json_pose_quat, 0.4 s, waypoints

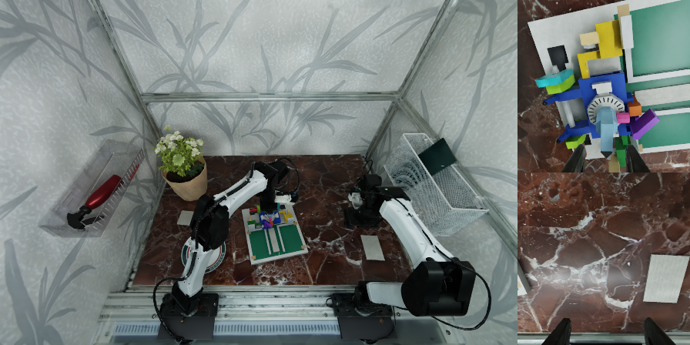R 243 -305 152, 13 0 -99, 0 -100 0, 59. L 335 12 119, 3 -11 -99, -100 -3 -2, 33. Camera -125 54 902, 64 0 -77, 0 -100 -1
{"right": {"position": [0.243, -0.305, 0.152], "rotation": [0.002, 0.998, -0.002, 0.066], "gripper": 0.059}, "left": {"position": [0.335, 0.012, 0.119], "rotation": [0.029, 0.715, -0.696, 0.047], "gripper": 0.033}}

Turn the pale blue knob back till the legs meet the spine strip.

{"right": {"position": [0.243, -0.305, 0.153], "gripper": 0.060}, "left": {"position": [0.334, 0.012, 0.098], "rotation": [0.026, 0.716, -0.697, 0.042], "gripper": 0.032}}
